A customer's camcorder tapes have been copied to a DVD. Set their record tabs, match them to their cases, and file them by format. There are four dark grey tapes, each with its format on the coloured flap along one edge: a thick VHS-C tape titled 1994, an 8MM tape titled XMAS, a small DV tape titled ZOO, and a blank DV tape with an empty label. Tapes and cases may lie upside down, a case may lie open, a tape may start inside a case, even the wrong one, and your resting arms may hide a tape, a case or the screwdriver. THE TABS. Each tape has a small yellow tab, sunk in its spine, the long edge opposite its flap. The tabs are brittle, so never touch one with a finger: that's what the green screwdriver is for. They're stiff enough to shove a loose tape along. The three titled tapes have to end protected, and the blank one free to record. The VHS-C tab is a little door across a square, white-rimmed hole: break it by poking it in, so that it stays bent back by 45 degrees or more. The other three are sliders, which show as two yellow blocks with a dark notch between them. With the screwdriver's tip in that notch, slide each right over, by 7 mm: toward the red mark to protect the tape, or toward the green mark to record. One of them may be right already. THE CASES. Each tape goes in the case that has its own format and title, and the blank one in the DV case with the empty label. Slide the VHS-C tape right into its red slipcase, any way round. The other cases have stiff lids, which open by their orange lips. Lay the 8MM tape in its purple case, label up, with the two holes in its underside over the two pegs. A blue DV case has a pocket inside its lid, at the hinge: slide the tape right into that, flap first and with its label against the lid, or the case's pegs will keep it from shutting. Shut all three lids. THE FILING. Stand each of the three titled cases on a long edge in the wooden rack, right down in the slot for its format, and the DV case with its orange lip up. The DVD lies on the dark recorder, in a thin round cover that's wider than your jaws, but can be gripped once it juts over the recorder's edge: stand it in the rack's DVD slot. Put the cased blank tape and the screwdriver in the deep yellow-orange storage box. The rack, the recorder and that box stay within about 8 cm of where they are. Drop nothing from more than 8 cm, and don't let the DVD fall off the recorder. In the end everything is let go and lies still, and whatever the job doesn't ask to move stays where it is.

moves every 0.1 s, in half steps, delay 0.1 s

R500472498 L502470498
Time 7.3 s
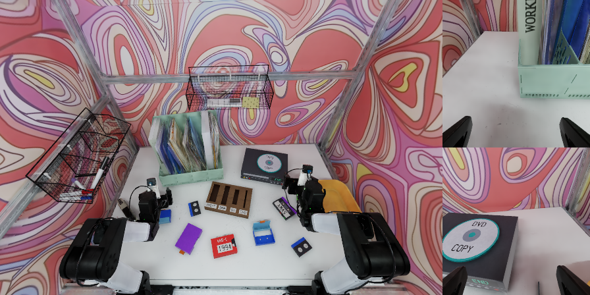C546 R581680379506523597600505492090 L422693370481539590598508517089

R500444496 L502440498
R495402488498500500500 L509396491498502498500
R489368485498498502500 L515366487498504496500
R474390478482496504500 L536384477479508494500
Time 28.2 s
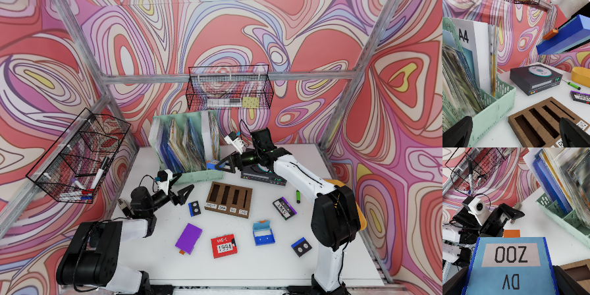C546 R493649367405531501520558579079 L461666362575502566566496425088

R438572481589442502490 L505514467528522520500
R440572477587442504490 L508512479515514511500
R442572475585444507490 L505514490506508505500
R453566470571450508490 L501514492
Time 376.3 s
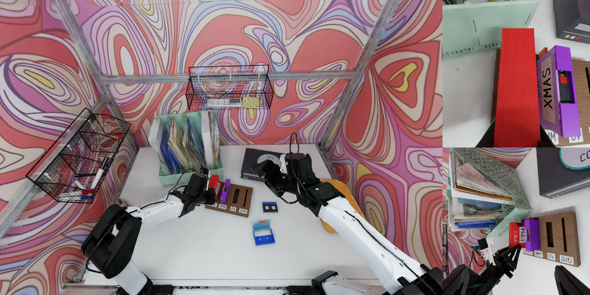C546 R533650357448555565559578480086 L485694364533575558594477476028

L495514492
L495514492
L495514492
L495514492
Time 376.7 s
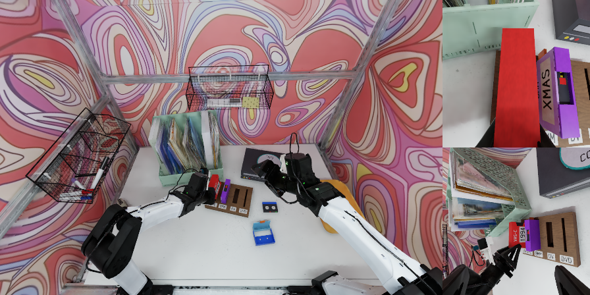C546 R533650357448555565559578480086 L485694364533574558594477476028

L495514492
L495512494
L498506496
hold
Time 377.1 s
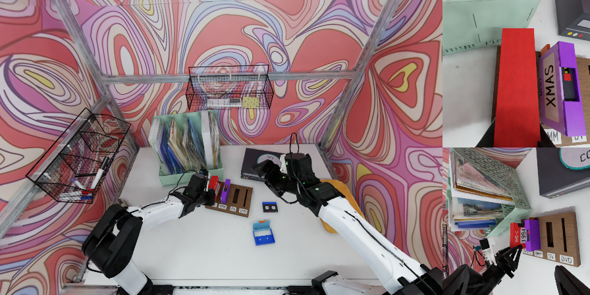C546 R533650357448555565559578480086 L485696363532576557594477476028

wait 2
L499500506
L499500512
L501502516
L506500518
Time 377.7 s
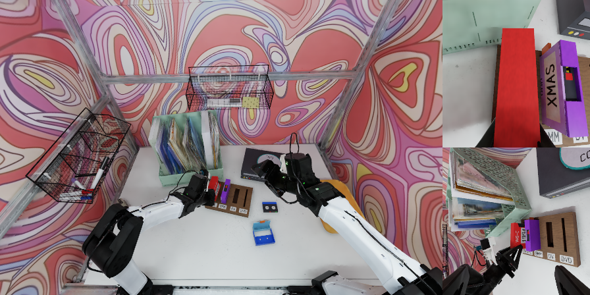C546 R533650357448555565559578480086 L485696364532575557594477476028

L499500516
L495498512
L491498509
L489498507
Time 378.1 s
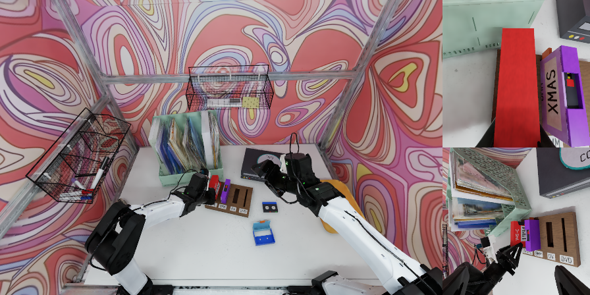C546 R533650357448555565559578480086 L485696365532575558594477477028

L492496505
L492496505
L492498505
L492498505
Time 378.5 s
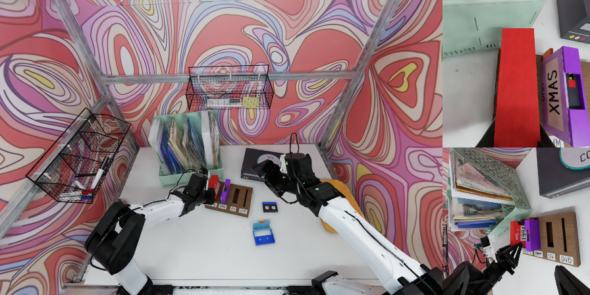C546 R533650357448555565559578480086 L485696365533575558594476477028

L492498505
L494496505
L494498505
L498496502
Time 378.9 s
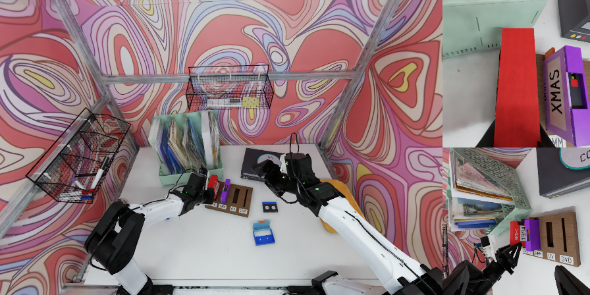C546 R533650357448555565559578480086 L484696366533575557594477476028

L500496502
hold
hold
hold
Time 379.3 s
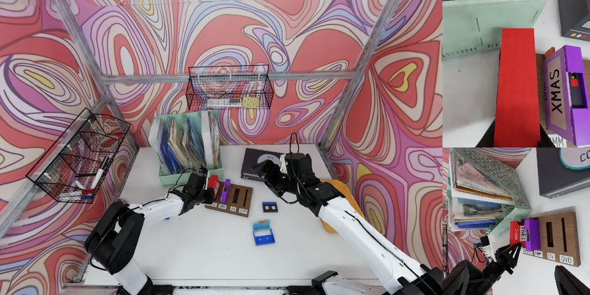C546 R533650357448555565559578480086 L484696366533576556594477476028

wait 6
L500502502
L500506502
L500510502
L500514502
L500514502
L500512502
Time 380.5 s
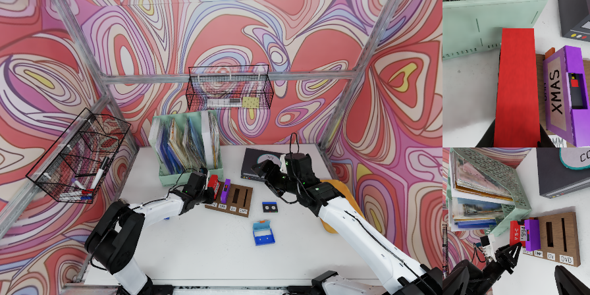C546 R533650357448555565559578480086 L484696366533576556594477476028

L500512500
L498510500
L498510500
L498510500
L498510500
L498508498
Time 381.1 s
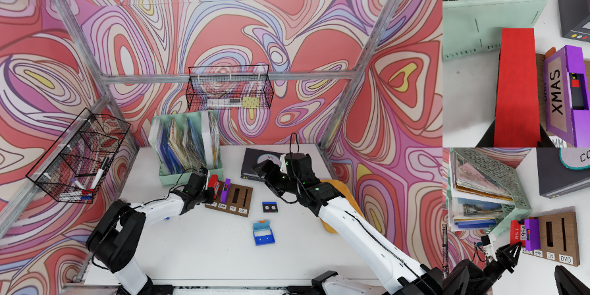C546 R533650357448555565559578480086 L484697366533575557594477476028

L498508496
L498506496
L498506496
L498504496
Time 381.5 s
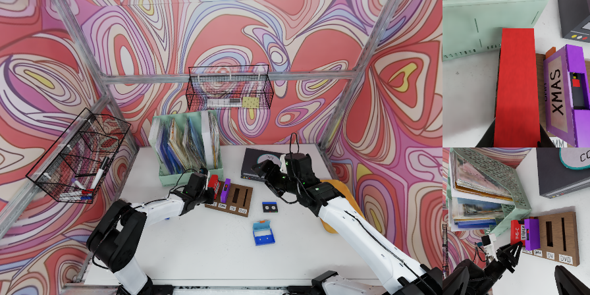C546 R533650357448556565559578480086 L484697367533575557594477475028

L498504496
L498504496
L498504496
L498504496
L498504496
L498504496
L498504496
L498504496
L498504496
L498504498
L498504498
L498504498
L498504498
L502508496503500510490
L506510495506502518490
L508514495510502525490
L506514499511504529490
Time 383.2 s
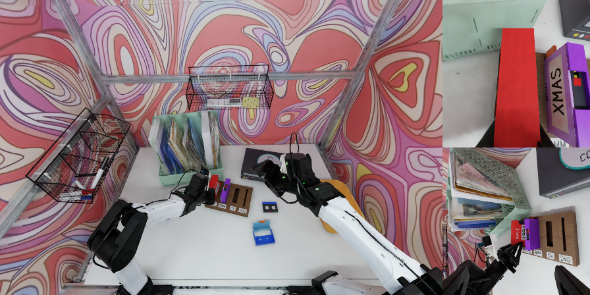C546 R533650357448556565559578480086 L485698366529575560595483475028

L504516500510502525490
L502516500510502521490
L506508499511504515490
L506510499511504513490
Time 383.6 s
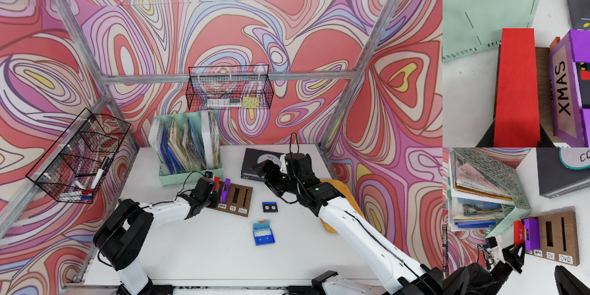C546 R533650357448556565559578480086 L485701366522575562596493474028

L506512497511504509490
L504514498512504505490
L504512498508504501490
L504508498504504502490
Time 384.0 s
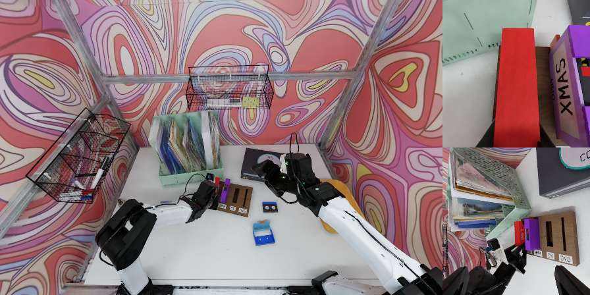C546 R533650357448556565559578480086 L486702365519572567597498474028

L504508498
L504508498
L504508498
L504508498
L504508498
L504508498
L504508498500504502514
L504508498500504502512
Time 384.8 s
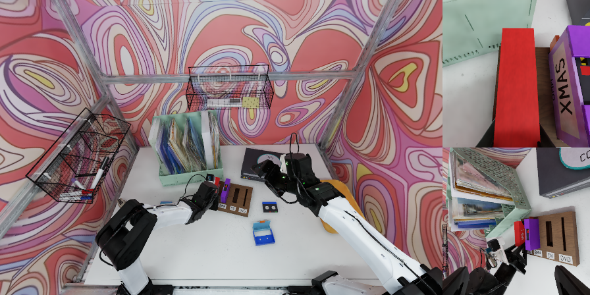C546 R533650357448556565559578480086 L486702365519571568597499474029

L504508498500504502511
L508500499
L510490501502506498500
L508492501
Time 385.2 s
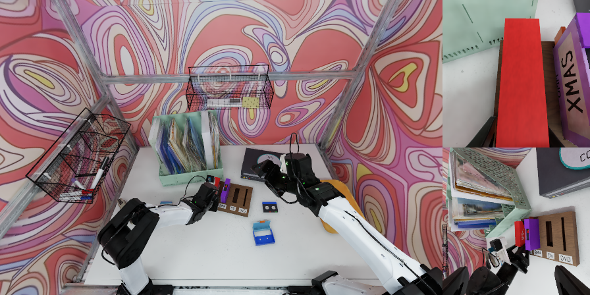C546 R533650357448556565559578480086 L485704365518572567597501474040

L508492501
L508492501
L503478494
L501462488
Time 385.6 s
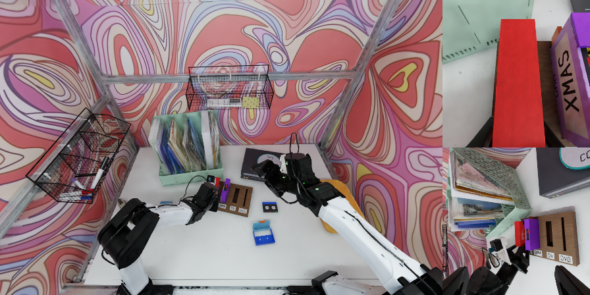C546 R533650357448556565559578480086 L485704365519572567596500472040

L496440476
L491420467
L471420462497496492500
L454432460491494487500
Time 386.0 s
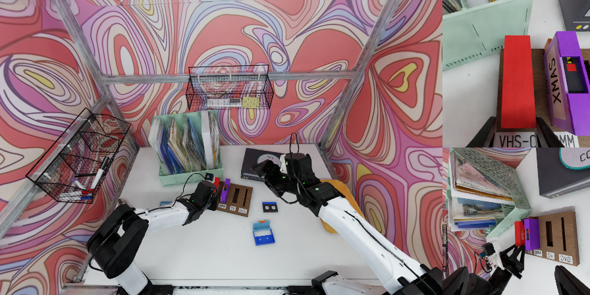C546 R533650357448556565559578480086 L485695363521570568596499472040

L423452448480492476500
L398470437471490466500
L375496431468486473500
L373514429468486481500
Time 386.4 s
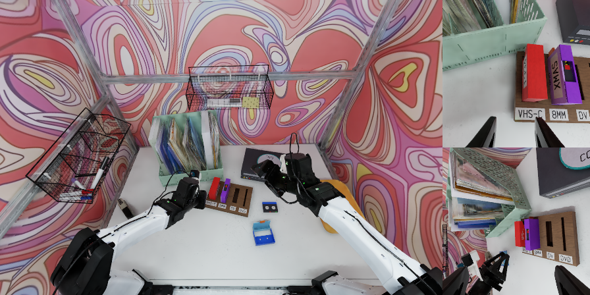C546 R533650357448556565559578480086 L472684357526570567596486477040

L372544437468486503500
L371566443470488519500
L372574441469490531500
L372572437469492535500
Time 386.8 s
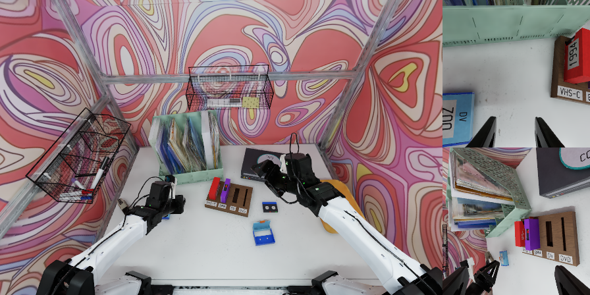C546 R533650357448556565559578480086 L449689351518577561598484492040

L392554439473496531500
L413542443478498526500
L450526458484502519500
L475516470489502513500
